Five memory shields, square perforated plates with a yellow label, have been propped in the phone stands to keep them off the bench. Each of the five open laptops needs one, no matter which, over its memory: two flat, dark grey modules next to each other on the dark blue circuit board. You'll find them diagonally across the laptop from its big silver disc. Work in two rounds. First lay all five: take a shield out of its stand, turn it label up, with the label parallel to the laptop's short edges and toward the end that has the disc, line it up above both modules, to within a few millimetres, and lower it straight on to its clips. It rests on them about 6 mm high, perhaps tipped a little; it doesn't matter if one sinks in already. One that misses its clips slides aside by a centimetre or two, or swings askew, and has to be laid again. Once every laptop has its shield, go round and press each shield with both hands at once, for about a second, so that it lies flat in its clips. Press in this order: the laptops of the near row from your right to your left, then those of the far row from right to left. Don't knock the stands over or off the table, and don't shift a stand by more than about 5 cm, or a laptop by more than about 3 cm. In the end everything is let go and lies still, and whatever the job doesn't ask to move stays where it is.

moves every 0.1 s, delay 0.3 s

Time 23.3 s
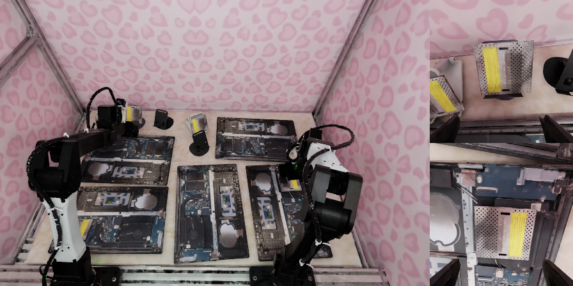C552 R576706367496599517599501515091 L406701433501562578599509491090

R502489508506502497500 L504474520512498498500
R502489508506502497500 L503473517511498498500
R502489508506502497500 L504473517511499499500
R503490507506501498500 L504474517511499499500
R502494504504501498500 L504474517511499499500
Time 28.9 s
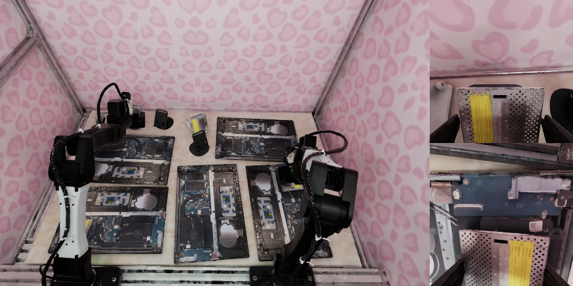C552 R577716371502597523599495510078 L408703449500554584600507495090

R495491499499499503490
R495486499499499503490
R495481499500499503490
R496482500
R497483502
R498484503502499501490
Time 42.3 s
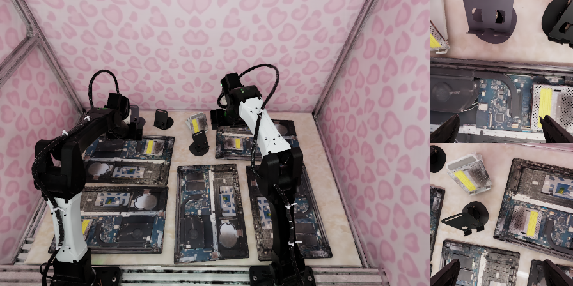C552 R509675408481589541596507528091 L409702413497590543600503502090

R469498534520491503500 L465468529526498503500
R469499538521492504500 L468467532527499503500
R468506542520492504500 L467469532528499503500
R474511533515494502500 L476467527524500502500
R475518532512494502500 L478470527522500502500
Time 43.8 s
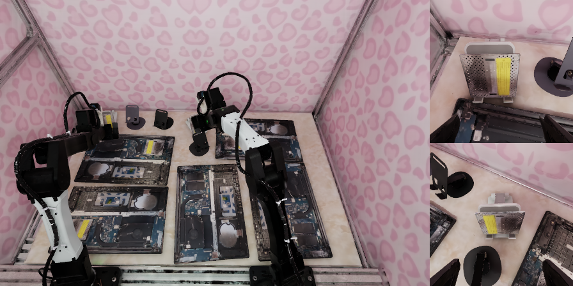C552 R489689427467573560587498550091 L382705429489564576599504511090

R488503518507499502500 L492487512509500502500
R489499517507499502500 L493487510508500501500
R490497515506499502500 L494486509507501501500
R490494514506499502500 L495485508507501501500
R491494514506500502500 L496485508507501501500
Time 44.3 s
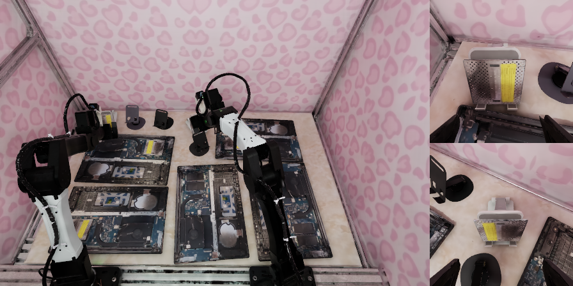C552 R488692429467573560586498551091 L380706430489562578599504512090

R491496513506500502500 L496485507507501502500
R492498512505500502500 L496486507506500502500
R493499510504500502500 L497488506505500502500
R496497507503500501500 L498490504504500501500
R499496505 L499492503
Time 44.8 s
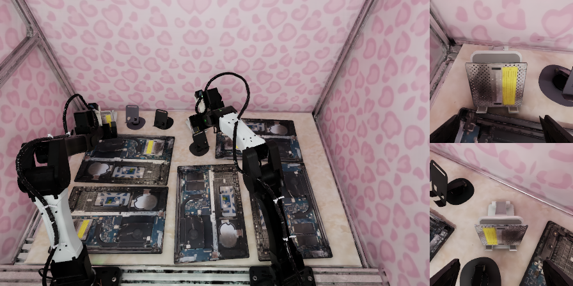C552 R487691431465571562586497551091 L379705431489560579599503511090

R500496503 L499494502
R500498501 L499496501
L500497500
L500497500
L500497500
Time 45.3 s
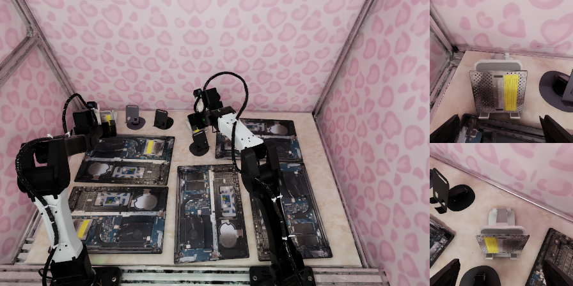C552 R485690432464568564586497551091 L379703432488557581599504511090

L500497500
L500497500
L500497500
L500497500
L500497500
L500497500
L500498500
L500498500
L500498500
L500497500
L500498500
R499506503 L499501505
R497510507 L497505510499500500500
R495515511 L496509516
R494518512 L495516518
R495518510 L496529514495500499500
R496514507 L498535508493500498500
R497509506 L499531506494500498500
R497507505 L499525506495500499500
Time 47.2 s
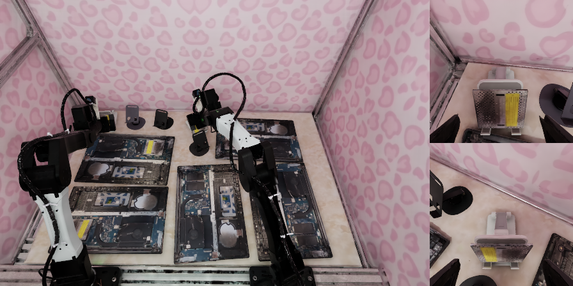C552 R484694436464568564586497551091 L377699438488553584599504512090

R497507505 L499522507496500499500
R498508504 L499523507496500499500
R498509503 L499524506496500499500
R498509503 L499526504495500499500
R499507502 L499524502495500499500
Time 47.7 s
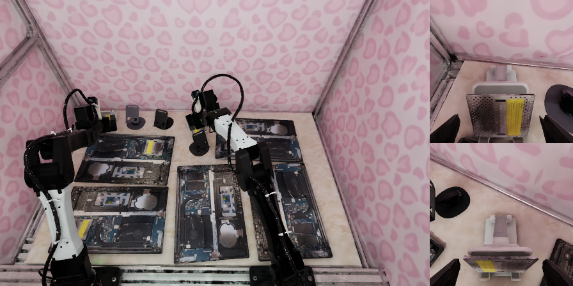C552 R482697439464568564586497551091 L377703441488555583599504511090

R500505501 L500522501496500499500
R500503499 L500520500496500499500
R500502499 L500520500496500499500
L500520500496500499500
L500520500496500499500
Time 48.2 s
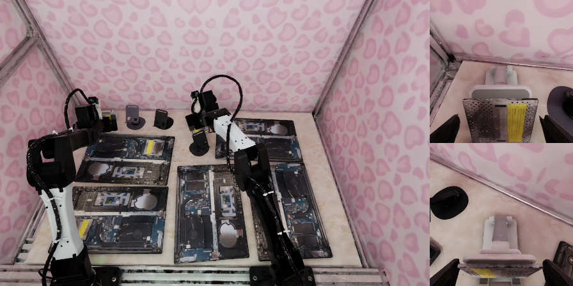C552 R482699440464568564586497551091 L376705442489556582599504511090

R500502500 L500518499496500499500
R500503500 L500512499
R500503500 L500503500
R500502499 L500497501
L500496501
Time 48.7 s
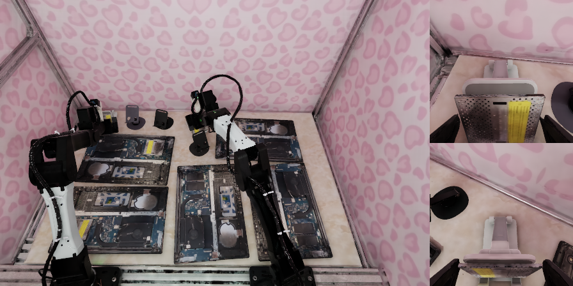C552 R482699440464568564586497551091 L377710442489559580599503511090

L500498500
hold
L500498500
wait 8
R501499500501500500479 L500498500501500500479
R501499500501500500479 L500498500501500500479
R500498500501500500489 L500498500501500500488
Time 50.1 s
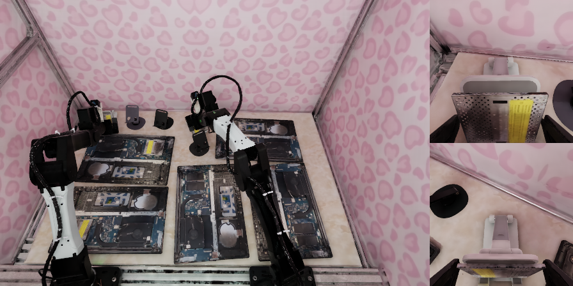C552 R482700440465569563586497552091 L376711442489559580599503511090

R501497499500500500491 L500498500501500500491
R501497499500500500491 L500498500501500500491
R501498499500500500491 L500498500501500500491
R501495499 L500495501
R501491499 L500493502
